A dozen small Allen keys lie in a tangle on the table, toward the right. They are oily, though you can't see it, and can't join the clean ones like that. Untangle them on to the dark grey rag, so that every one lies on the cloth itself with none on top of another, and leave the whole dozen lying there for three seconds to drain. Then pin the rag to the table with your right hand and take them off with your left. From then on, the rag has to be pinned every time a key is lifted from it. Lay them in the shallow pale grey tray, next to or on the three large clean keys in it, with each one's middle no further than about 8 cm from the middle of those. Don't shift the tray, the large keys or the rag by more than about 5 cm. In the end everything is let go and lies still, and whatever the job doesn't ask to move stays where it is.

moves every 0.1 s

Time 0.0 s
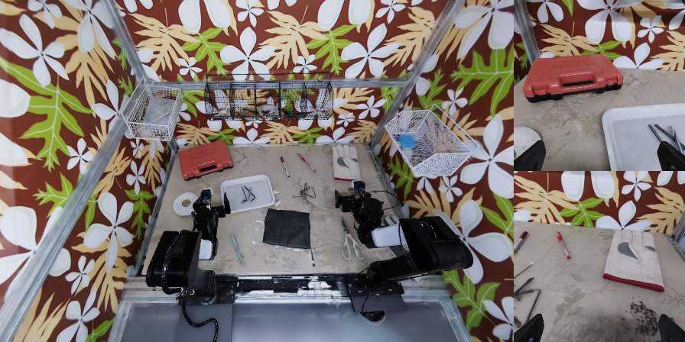C552 R598697373497527596600493505094 L451692368495518598600498506094

R497500507495500500460
R495501515490500500460
R488499529479500500460
R481496539471500500460
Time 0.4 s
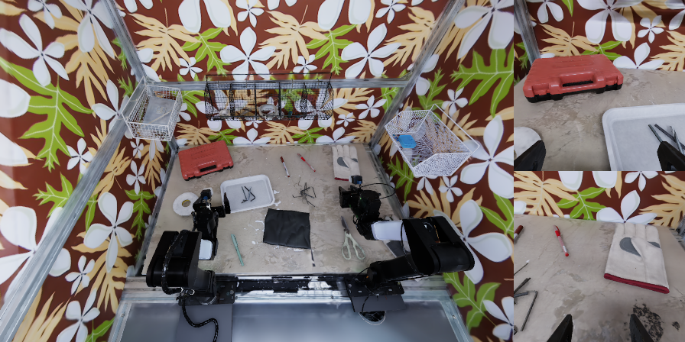C552 R596697380497537593600494506035 L451692368495518598600498506094

R471502536459500499467
R467516524449501498487
R463534504439501497500
R463542486434502496500
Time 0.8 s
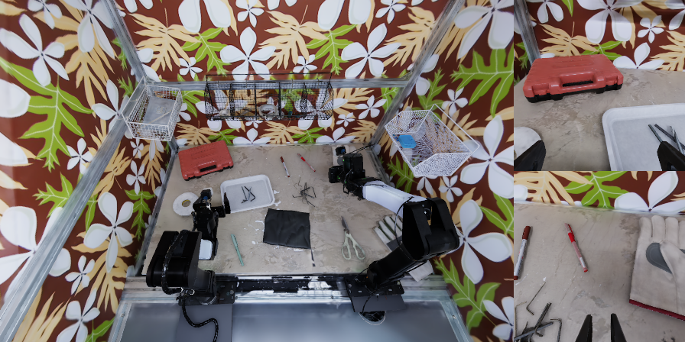C552 R584692398494567574599498510013 L451692368495518598600498506094

R463542471435502496500
R463537463437502496500
R472537457447502496500
R482536453455502496500
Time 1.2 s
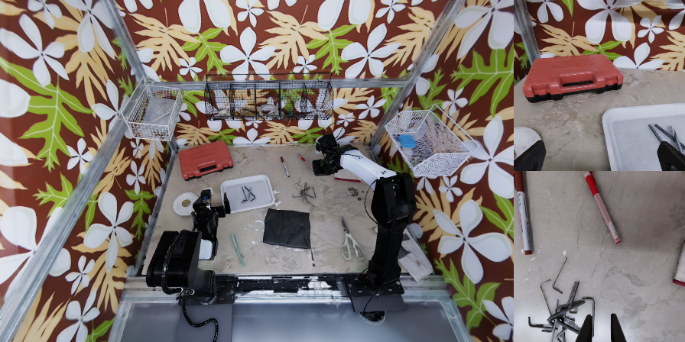C552 R571701398495594533599501510013 L451692368495518598600498506094

R495529456467502496500
R499519468478502497500
R500509479487502498500
R498502487493501499500
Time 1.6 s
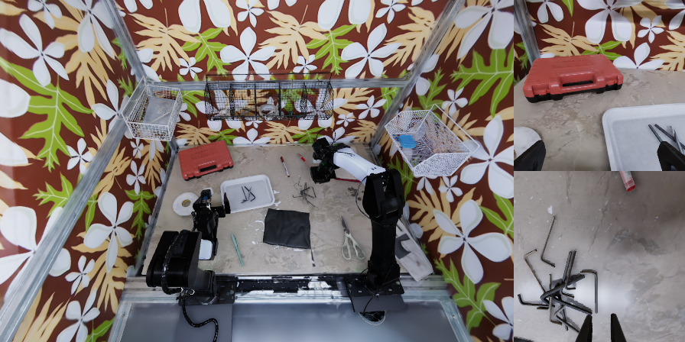C552 R571708390498599512600501508013 L451692368495518598600498506094

R497500493496500500500
R496499494497500500500
R496499495497500500500
R496499495497500500500
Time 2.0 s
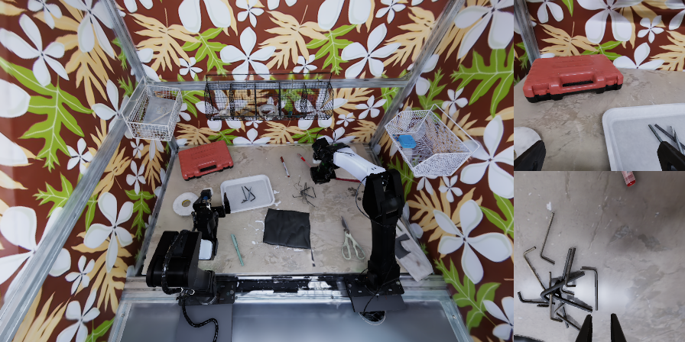C552 R570707390499599511600500508013 L451692368495518598600498506094

R497500496
R498501497
R500502498
hold
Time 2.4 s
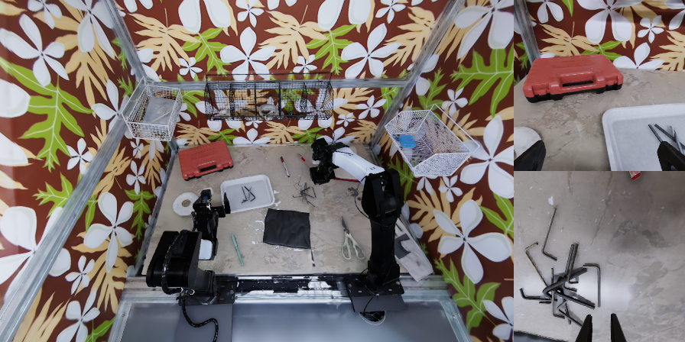C552 R570708389499600509600501508013 L451692368495518598600498506094

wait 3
R498512500498500500500
R498521500496500499500
R497528500495500499500
R497524501497500499500
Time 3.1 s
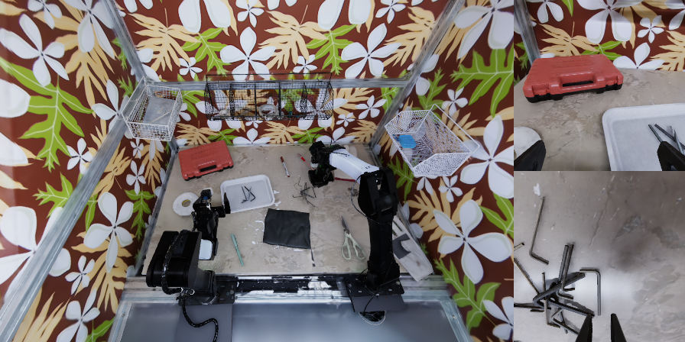C552 R570714388500600503600500508013 L451692368495518598600498506094

R497518502499500500500
R498512503500500500500
R499512502
R500514501499500499500
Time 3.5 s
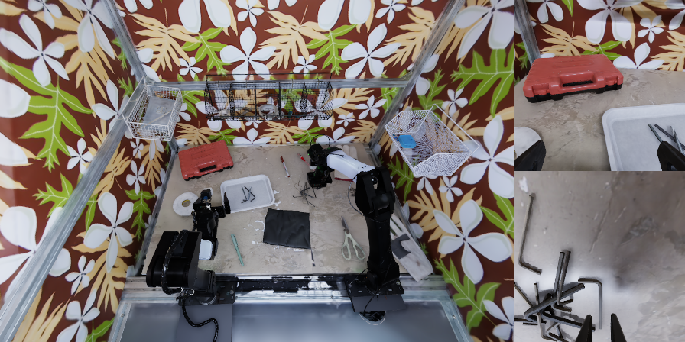C552 R569717388500600502600500508013 L451692368495518598600498506094

R500513500
R500513500499500499500
R500512500499500499500
R500512499
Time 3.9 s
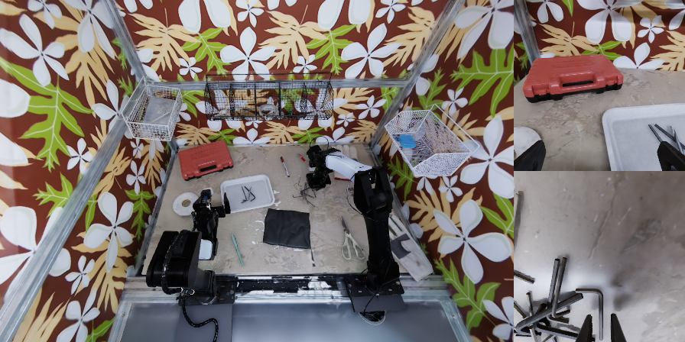C552 R569720388501600501600499507013 L451692368495518598600498506094

R501509499
R500506500
R501504500
R501504499
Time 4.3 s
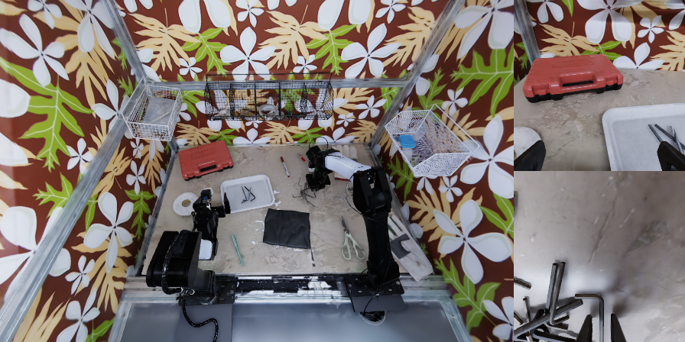C552 R569722388501600501600499507013 L451692368495518598600498506094

R501504499
R501504499
R501504498
R502504497
R502503497
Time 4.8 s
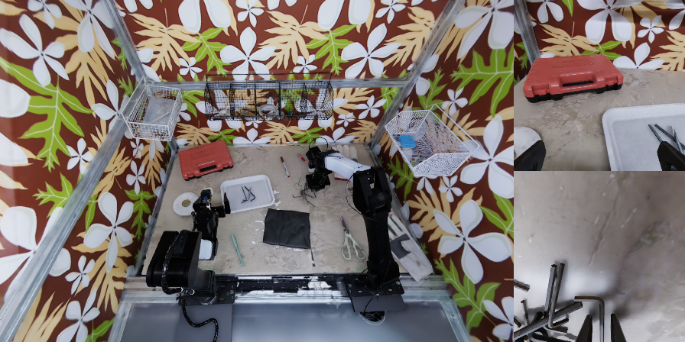C552 R569722388501600501600499508013 L451692368495518598600498506094

hold
hold
hold
R500500500499500500487
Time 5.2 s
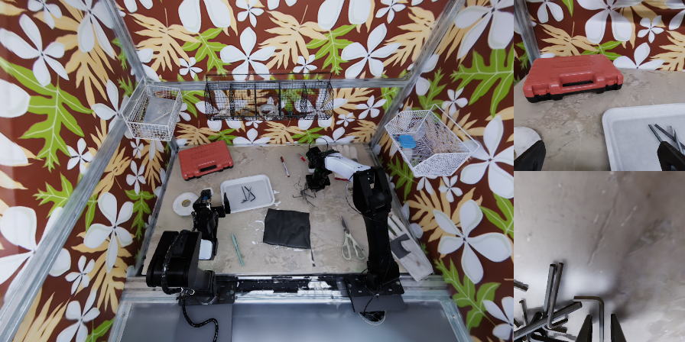C552 R569723388501600500600499508008 L451692368495518598600498506094

R500500500499500500487
hold
hold
hold
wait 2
